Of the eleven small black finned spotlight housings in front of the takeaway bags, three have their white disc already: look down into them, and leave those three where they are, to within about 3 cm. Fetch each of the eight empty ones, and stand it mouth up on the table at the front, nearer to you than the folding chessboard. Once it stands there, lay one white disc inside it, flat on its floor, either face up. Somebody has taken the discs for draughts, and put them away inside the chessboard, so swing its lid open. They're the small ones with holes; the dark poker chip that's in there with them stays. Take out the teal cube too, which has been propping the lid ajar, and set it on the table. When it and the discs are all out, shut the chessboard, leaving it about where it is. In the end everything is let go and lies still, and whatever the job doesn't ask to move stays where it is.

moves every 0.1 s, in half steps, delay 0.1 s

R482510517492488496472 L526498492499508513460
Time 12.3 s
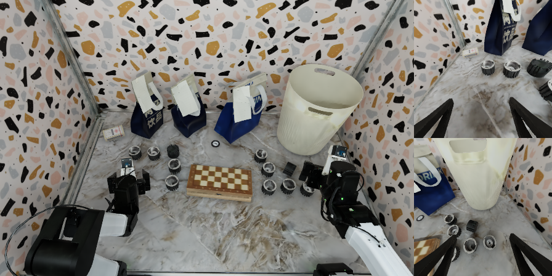C551 R597671359518546587597506476093 L431699366473537589596513524092

R464518533484476494472 L551494483495518525460
R453522548479466490485 L568492476494524535474
R443510555481460489500 L569486473494524542495
R438504555482456488500 L560486472495522547500
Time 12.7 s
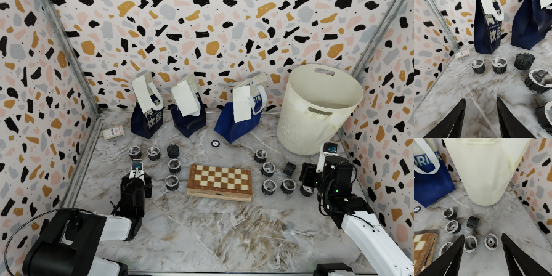C551 R593677365511556582599500486066 L442698364481536591596524511049

R437508554481454489500 L558490471493520548500
R436514552478454488500 L554492469493520548500
R437516549476454489500 L554492469494520549500
R437518549476454489500 L554494469493520550500
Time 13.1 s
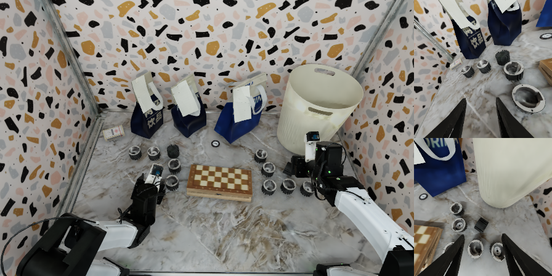C551 R586680373500564577600495504066 L453696360487534593591541497049

R437518547475454488500 L554494469493518550500
R438522544475454488500 L554492473494518549500
R437524542473454489500 L555484478496518548500
R437528539473454489500 L557480481498520547500
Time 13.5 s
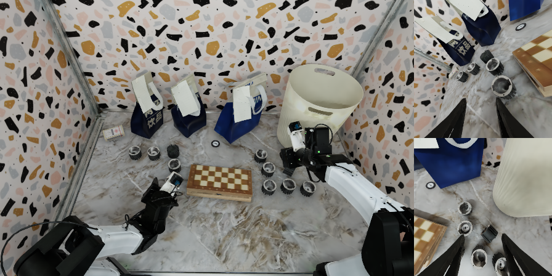C551 R578683382489574567596491526066 L464697355493536593578560483049

R439530538471454488500 L559480480498520547500
R438530534471454488500 L559480477496520548500
R440532533469454489500 L559482477496520548500
R443536526468454488500 L559484477496520548500
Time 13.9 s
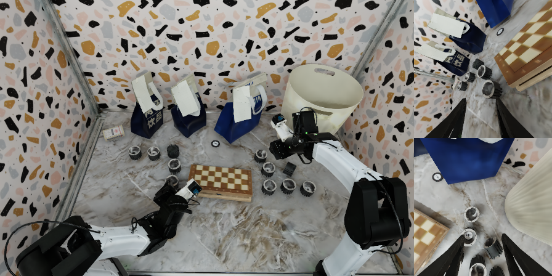C551 R569687391481582554588490546066 L476694351500537593560574471049

R445540522466454489500 L557488477496520548500
R452552511469458489500 L557494477496520551500
R458560502470464491500 L558494476494522552500
R469574489477474494500 L558496476496522551500
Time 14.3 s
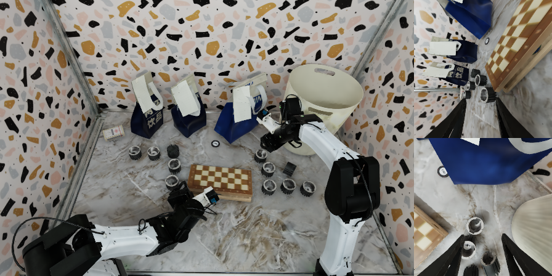C551 R562693400477590538576492564066 L489692347506540592536585461049

R475582488482482498500 L557494477496522551500
R483560485488490501500 L549504484497522553500
R486538490492492503500 L544510487497524553500
R487522494497494502500 L537528497497518543500
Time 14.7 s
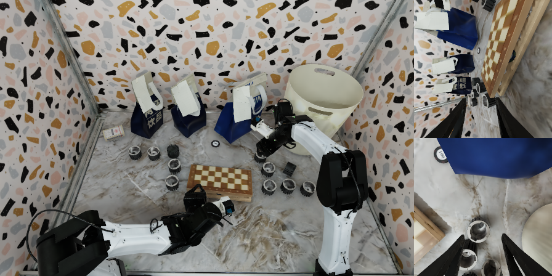C551 R561701399477592532573494568066 L499692344509543590515589456049

R486514497497494502500 L530536502498512530500
R487516494497496502500 L526536507501506519500
R488516493495496503500 L521526510503504508500
R488514493497496502500 L521512513
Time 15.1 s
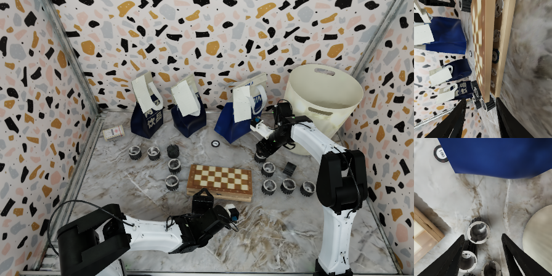C551 R560702399477592532572494569066 L502699344507548588496588453049

R491512494 L517506515505502497500
R495508496 L514506514505500497500
R499504498 L511510512
L508512512
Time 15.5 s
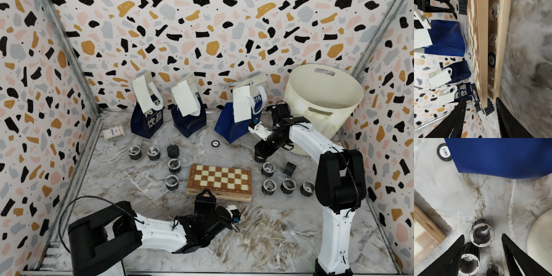C551 R559703398476592530571496570066 L504702345508547588495588454049

L506512513
L503512512
L501510509
L500506507
